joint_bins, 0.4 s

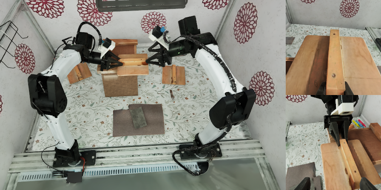R joints 13 92 97 -54 -56 -41, 335 -81 343, 19 89 -42, 98 -21 0, 62. L joints -11 113 97 -45 69 54, 393 62 247, -3 -95 -31, -100 1 7, 19. Camera -186 -29 861, 53 -2 -85, -6 -100 -2

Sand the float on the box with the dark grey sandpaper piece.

146 69 53 171 168 180 201 127 109 103 174 123 95 0
